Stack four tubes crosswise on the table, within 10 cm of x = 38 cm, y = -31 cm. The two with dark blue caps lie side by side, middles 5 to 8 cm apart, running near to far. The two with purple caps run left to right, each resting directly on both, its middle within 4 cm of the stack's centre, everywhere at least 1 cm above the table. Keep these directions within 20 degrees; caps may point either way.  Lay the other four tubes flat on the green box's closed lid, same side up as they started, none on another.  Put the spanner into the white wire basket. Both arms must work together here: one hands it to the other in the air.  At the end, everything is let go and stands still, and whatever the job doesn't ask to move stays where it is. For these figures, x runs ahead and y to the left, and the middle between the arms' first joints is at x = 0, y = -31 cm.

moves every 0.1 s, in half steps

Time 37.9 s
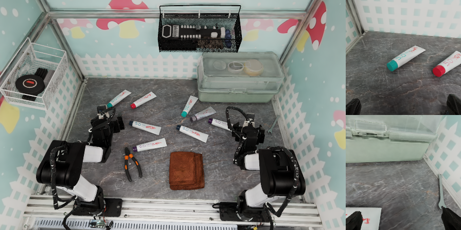C555 R593716386534534588594480471094 L422716400489533594599500512094

R472496509498508504500 L495508522492508504500
R445490521494516510500 L492514542484516511500
R445486523494518510500 L492514548484518511500
R451488522495528514495 L496510550483524513500
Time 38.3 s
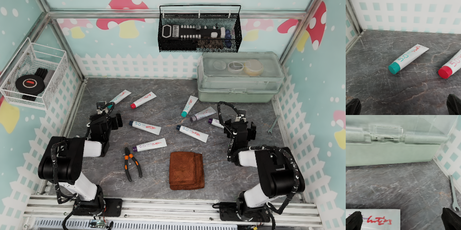C555 R583714390534537587594482471093 L420718406491537592600503508094

R455504514491536516495 L500514544479530513500
R459510512491536514500 L500516540479528513500
R451518512489538515488 L500516540474530511500
R454522508487542515488 L502522538470534511500
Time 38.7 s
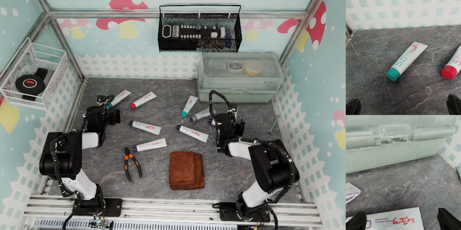C555 R572715395541543581591489460081 L418719413499546589600509496094

R464518504489538513494 L501520530474530509500
R460516504489538513488 L499520528474532509487
R458518500487542515488 L501524526470534509487
R466516500488536511494 L501520524474530507493
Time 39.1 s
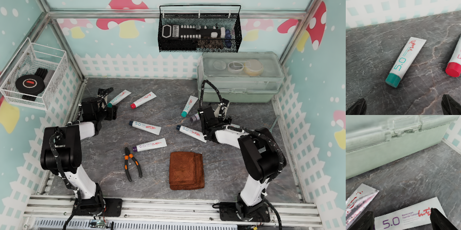C555 R562716400547550573585495448067 L416720419508556583598511483081

R458516496486536511488 L499516524474532505490
R460518494484540511489 L499520522470536505490
R470514495486534507494 L499520518474530503495
R462514492486534507494 L499520516474532503491
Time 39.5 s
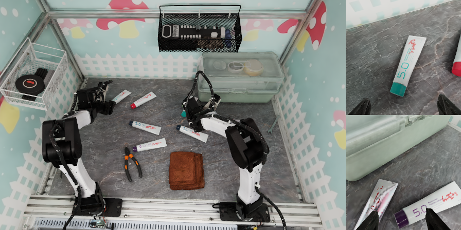C555 R552718403551558563578501437055 L414721425516564575594512469070

R461516488482536507494 L503524512470534503491
R464512494486532505500 L503522514474530501495
R458516492484530505500 L501522514476532501493
R463520484482528505500 L504526506474532499493
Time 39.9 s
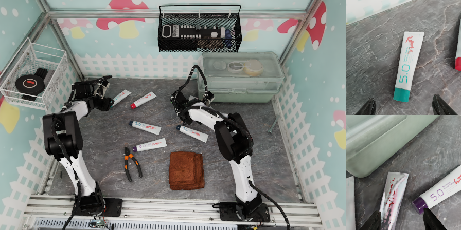C555 R542719407555563555568505427051 L413723429524572565589510456058

R460520492482528505500 L504526510474530499500
R477518481484520501500 L506518502480524499500
R491524478482518499500 L508520494482522497500
R501526478482516497500 L508520492484520497500
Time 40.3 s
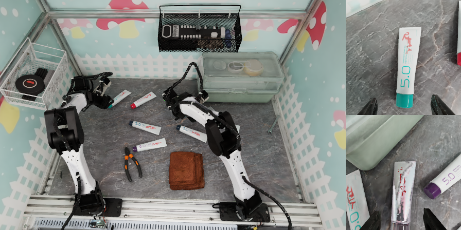C555 R535721409556568548561506421051 L413725432529578556584506447057

R498526490486514499500 L506520500486518497500
R500528490486512497500 L506518500488516497500
R501524488488510497500 L506514498490514496500
R502520490488510495500 L506510498490512496500
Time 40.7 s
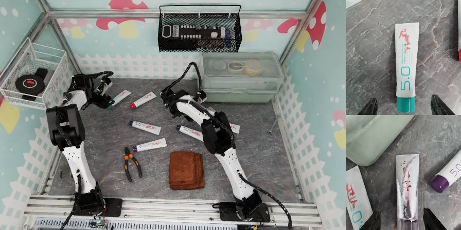C555 R533725411556571543556506418051 L413728433532580550581504442057

R503518488488510495500 L504508500492512496500
R504518490490508494500 L504508502492510494500
R505518486488508495500 L504510500492510494500
R509514486490506492500 L504508496492508494500
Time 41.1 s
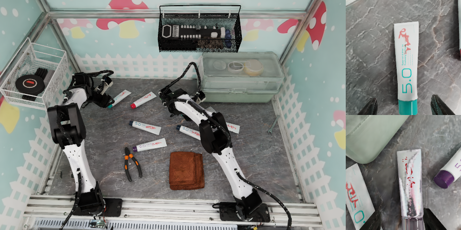C555 R531726412556572541554506416051 L413729434533582547579503439057

R509510486490504492500 L506506494494506494500
R513508481490504492500 L506502494496506494500
R513506483492502492500 L504500496498506494500
R513506485492502492500 L504500498498504496500
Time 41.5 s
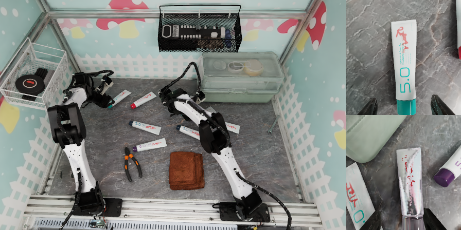C555 R531727411556573540553505415051 L413729434535582545578501438057

R513506485492502492500
R511506487492502492500 L502502498
R508504492496502494500
R506502496
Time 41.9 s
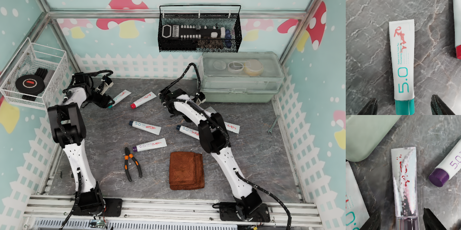C555 R532728410558573536552501415051 L414730433536582544578500437057

R504496498
R502496500
R502496500
R502496502
R502496502
R502496502
hold
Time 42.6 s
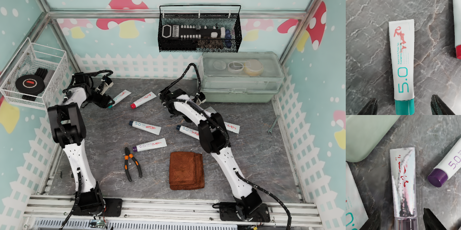C555 R533728410558573536552501415051 L414729433536582544578500437057

R487506489500496498500
R473514475
R487530487 L511524514
R502534508504496504500 L519548525
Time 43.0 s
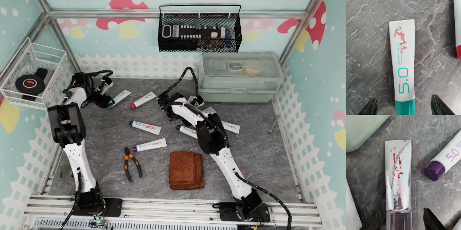C555 R532733406560572535554496416051 L413731434536582544578500437057

R523536525506498506500 L526560533
R532528539510500508500 L528560533
R526514541512500509500 L527540529
R516516535508498510500 L519524527504496502500
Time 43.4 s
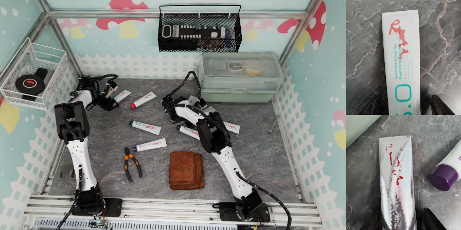C555 R537738409561570536553498415050 L417741437538582543577498436057

R505520522504498510500 L509514522506494502500
R499526514500498508500 L505522514502494502500
R496530508498498510500 L504524508
R496534506496498510500 L504528502
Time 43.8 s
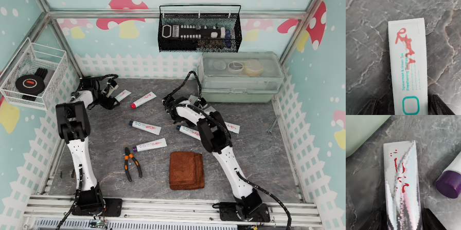C555 R537739411561568540554501416050 L417741440537581546578500437057

R498534504494498510470 L506528498496498502463
R496532500492500510470 L506528494494498502463
R498532494490500510484 L506528490494498502481
R500532494490500510489 L508526490492498502489
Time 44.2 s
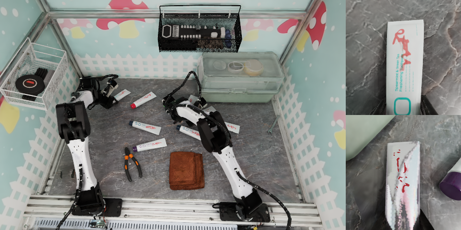C555 R537739412561568541554502416032 L417741441537580547578501437031

R498532494490500510489 L508526490492498502489
R498532494490500510489 L508526490492498502489
R494506490490500510490 L503500486492498502490
R487480487490500510490 L499474480492498502490
R481454483490500508490 L495450476492498502490
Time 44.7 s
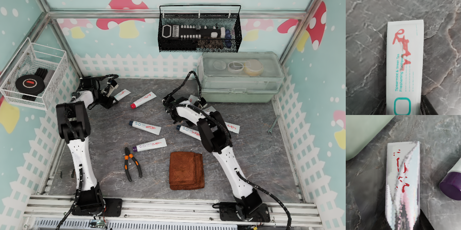C555 R537739411561569540554501416032 L417741441537580547578501437031

R477430481490500508490 L493424472494498502490
R479434487494500508490 L493426476
R486446495 L493430484
R488460495 L494434498506500502490
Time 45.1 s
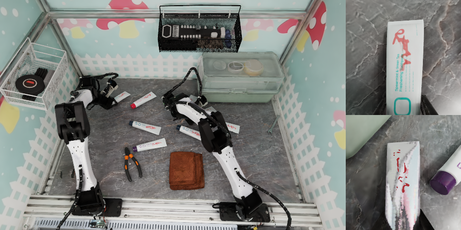C555 R536735410559572535553497415032 L417740437536583542578497438031

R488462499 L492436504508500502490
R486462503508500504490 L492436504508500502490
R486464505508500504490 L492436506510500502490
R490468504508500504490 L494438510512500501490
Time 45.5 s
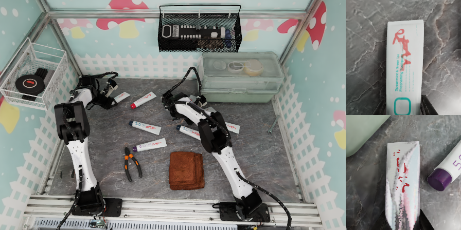C555 R535733409559573535553498416032 L417738435536584540579496438031

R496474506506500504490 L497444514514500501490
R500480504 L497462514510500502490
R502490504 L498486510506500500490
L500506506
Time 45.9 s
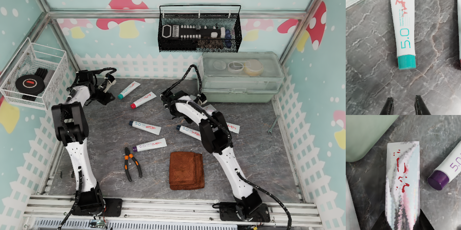C555 R534730409558573537554501416032 L416730438535582546579501438020

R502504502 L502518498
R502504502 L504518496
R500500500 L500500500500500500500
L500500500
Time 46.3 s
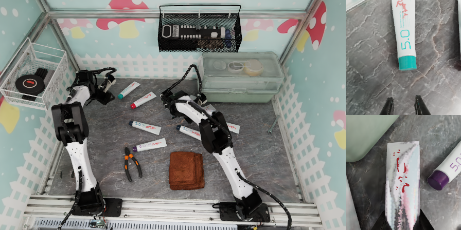C555 R534729409558573537554501416032 L416729438535581546579502438020

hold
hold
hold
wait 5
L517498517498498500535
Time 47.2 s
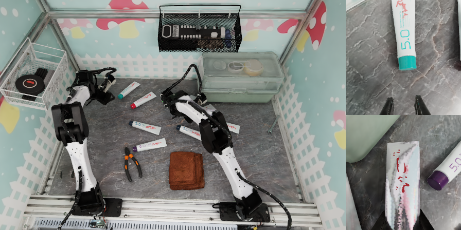C555 R534729409558573537554501416032 L416729438535581546579501438028

L536496534498496498535
L546498550496494498519
L558518549490494498500
L545552530486494499500
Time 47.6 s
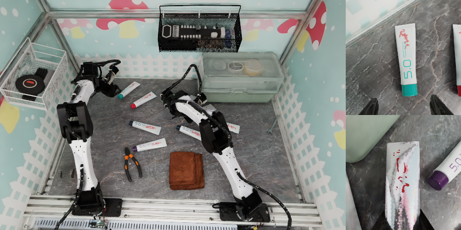C555 R534729409558573537554501416032 L424722448536578551578504438055

L525574513484492499500
L504572498484492501500
L494556496488492503500
L500556510492492502500
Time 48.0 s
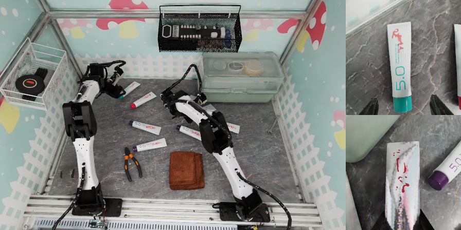C555 R534729409558573537554501416032 L427728449536580547579501438055

L507564522494494502500
L511578530494494502500
L517584531494496502500
L519574523494496502500
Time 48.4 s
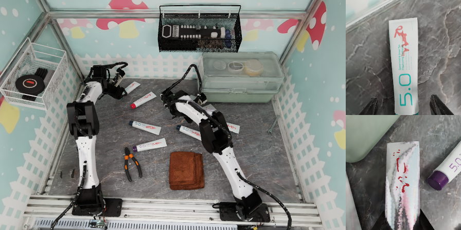C555 R534729409558573537554501416032 L428736452535581546579500439055

L515562519
L507550514
L498544510
L496548508
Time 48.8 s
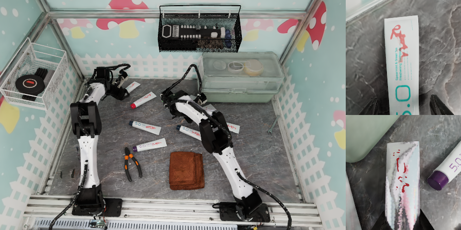C555 R534729409558573537554501416032 L430739454535581546579500439055

L498554506
L498556502496496502465
L498556498494496502465
L498552494494496502481
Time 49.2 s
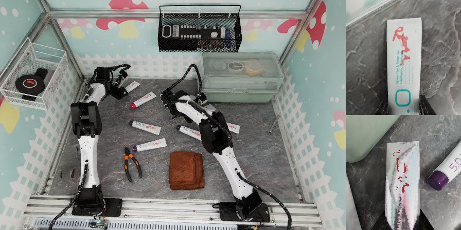C555 R534729409558573537554501416032 L430740455535580548580501439028

L498550494494496502492
L498550492492496502492
L498550490492496502492
L495522484490496502490
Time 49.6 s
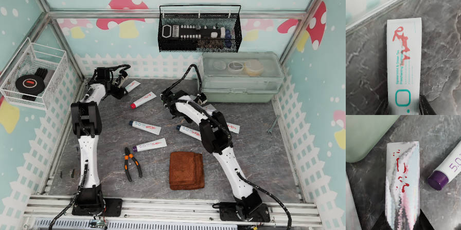C555 R534729409558573537554501416032 L429740456535579550580502440028

L491492478490496502490
L491464470488498503490
L486438467488498501490
L489438470490498500490
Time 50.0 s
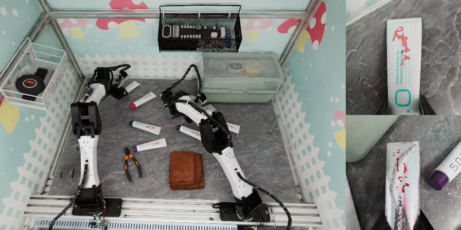C555 R534729409558573537554501416032 L429740454535581547580500440028

L491440478494498502490
L493442488
L494442494
L494442496
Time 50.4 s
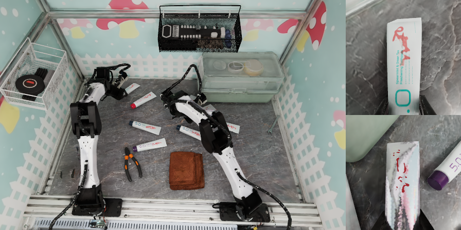C555 R534729409558573537554501416032 L429740452534583544580498440028

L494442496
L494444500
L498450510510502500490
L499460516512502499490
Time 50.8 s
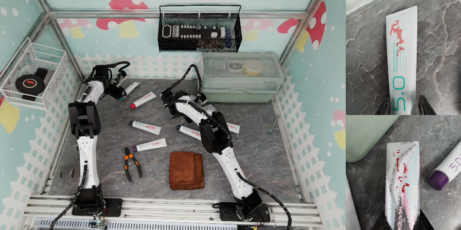C555 R534729409558573537554501416032 L429734451533584543581498441023

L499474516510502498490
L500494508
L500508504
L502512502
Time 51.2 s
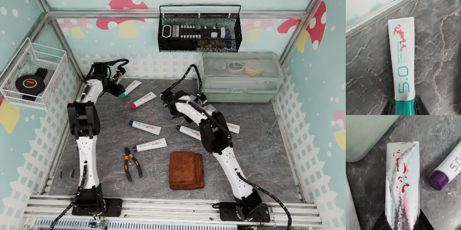C555 R534729409558573537554501416032 L428731452533582546581500441018

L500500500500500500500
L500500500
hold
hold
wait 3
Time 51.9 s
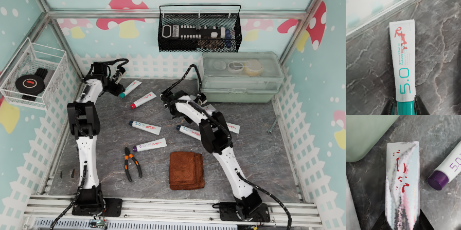C555 R534729409558573537554501416032 L428730453534582547581501441018

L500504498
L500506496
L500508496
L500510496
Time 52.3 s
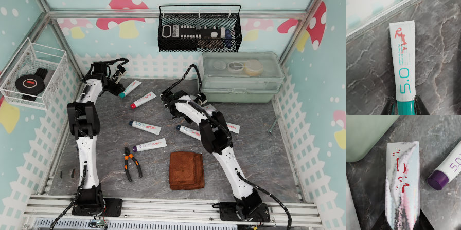C555 R534729409558573537554501416032 L428730453534582547581501441018

L500508496
L504516496498496500538
L508522496496492500538
L504520498496492500520
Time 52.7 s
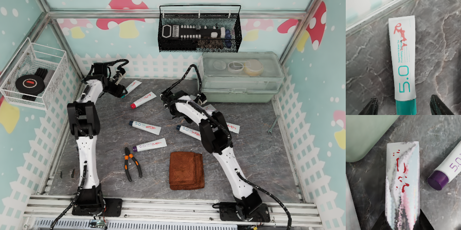C555 R534729409558573537554501416032 L428732452533583546581500442055

L502508502500492500500
L511514516
L517528525
L519528523
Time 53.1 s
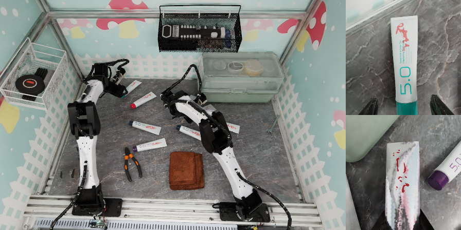C555 R534729409558573537554501416032 L429732453532582547582500443055

L521540527
L517550521
L515552521
L513548517
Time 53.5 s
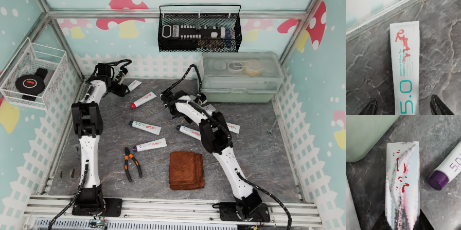C555 R534729409558573537554501416032 L431735456532582548582501443055

L511540514
L510536510
L508538508
L508542508
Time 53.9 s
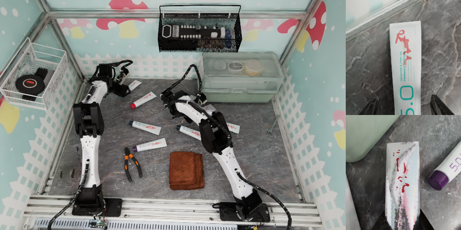C555 R534729409558573537554501416032 L431737457532582548582501443055

L508548508
L508544508
L508536508
L508530506
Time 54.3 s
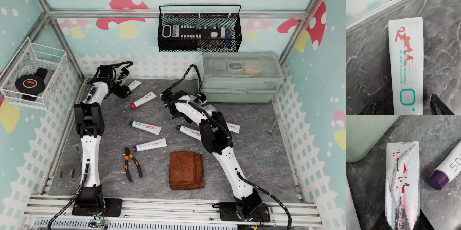C555 R534729409558573537554501416032 L431739457532582547583501444055

L508528506
L506528506
L506528504
L506526504
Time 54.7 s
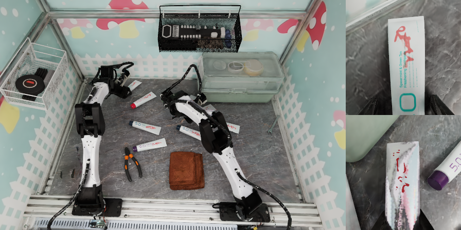C555 R534729409558573537554501416032 L432741458532582548583501444055

L504516502
L502514498
L500512496
L500512494
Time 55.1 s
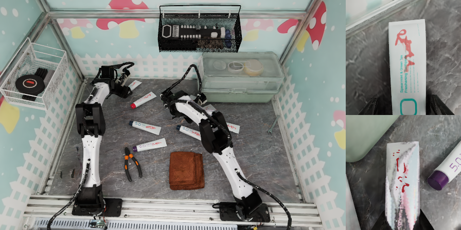C555 R534729409558573537554501416032 L432741459532581549583501444055

L500512494
L500512494
L500512494
L500512494
L500512494
L500512494
L500512494
L500512494496500500464
L500512494496500500464
L500512494496500500481
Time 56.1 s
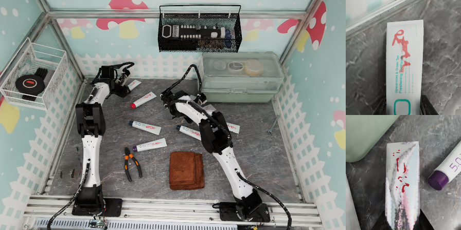C555 R534729409558573537554501416032 L432741459532581549583501444031

L500512492494500500489
L500510492494500500489
L500510492494500500489
L497470480496502500490
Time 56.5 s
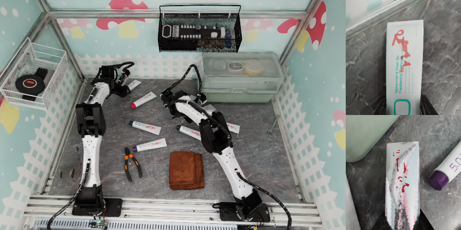C555 R534729409558573537554501416032 L432741459532581549583501444031

L495430470
L495430472
L495432476
L493434488
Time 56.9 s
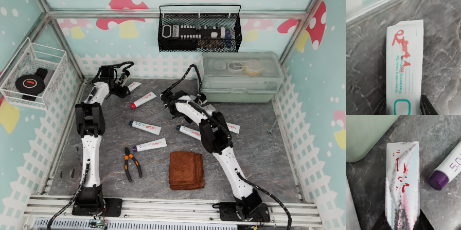C555 R534729409558573537554501416032 L432741457532583546583499444031

L494436492
L494436494506504500490
L494434494506504500490
L498438496506504500490
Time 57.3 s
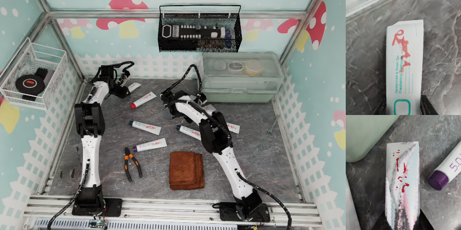C555 R534729409558573537554501416032 L432740454532585543582497444031

L500442506510502500490
L501448516514502499490
L499452524518500499490
L499456528518500499490
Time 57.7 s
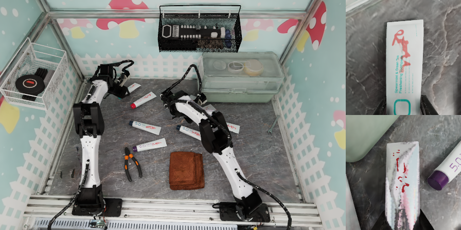C555 R534729409558573537554501416032 L432737452532585541582497443031

L499466526516500499490
L501478522512500497490
L501488516508500498490
L501490512
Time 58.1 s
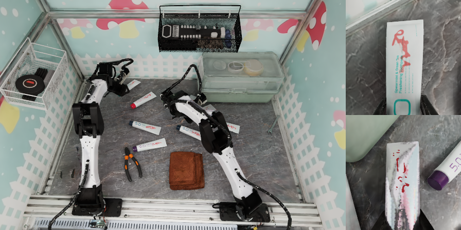C555 R534729409558573537554501416032 L433734454532583545582499443031

L500494508
L500496506
hold
L500504500
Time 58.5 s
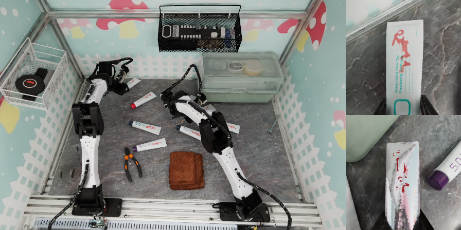C555 R534729409558573537554501416032 L433732456533582547582500443031

L500506498
L500508496
L500512496
L500512496
L500512496
L500512496
R514456501510498498490 L515478485498500500490
